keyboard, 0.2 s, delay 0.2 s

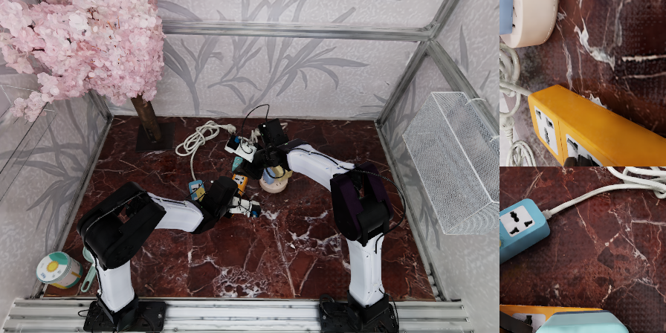R -17 746 520, -68 70 23, 28 -4 96, 41. L -33 812 463, 30 63 72, -25 78 -58, 0. Camera 854, 2 82 57, 100 -2 0

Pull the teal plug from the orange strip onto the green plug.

R> d16 r5 s8 q1 l5 x13 L> a1 r11 s7
